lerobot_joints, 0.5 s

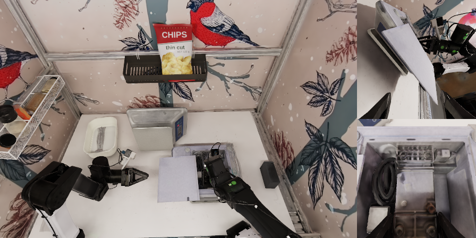R joints 26 53 33 -32 16 19, 255 -236 117, 64 1 -77, 1 -100 0, 57. L joints -17 105 24 70 73 -49, 249 57 121, 0 -100 -7, -52 -6 85, 65. Camera -125 -85 900, 67 -1 -74, -3 -100 -1
{"right_j1.pos": 26.1, "right_j2.pos": 53.3, "right_j3.pos": 33.4, "right_j4.pos": -32.4, "right_j5.pos": 15.6, "right_j6.pos": 18.6, "right_grip.pos": 64, "left_j1.pos": -16.8, "left_j2.pos": 104.5, "left_j3.pos": 24.5, "left_j4.pos": 69.8, "left_j5.pos": 72.5, "left_j6.pos": -48.8, "left_grip.pos": 73}

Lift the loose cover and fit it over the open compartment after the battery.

{"right_j1.pos": 26.1, "right_j2.pos": 53.3, "right_j3.pos": 33.4, "right_j4.pos": -32.4, "right_j5.pos": 15.7, "right_j6.pos": 18.7, "right_grip.pos": 18, "left_j1.pos": -20.1, "left_j2.pos": 109.7, "left_j3.pos": 29.8, "left_j4.pos": 71.0, "left_j5.pos": 70.0, "left_j6.pos": -51.2, "left_grip.pos": 47}
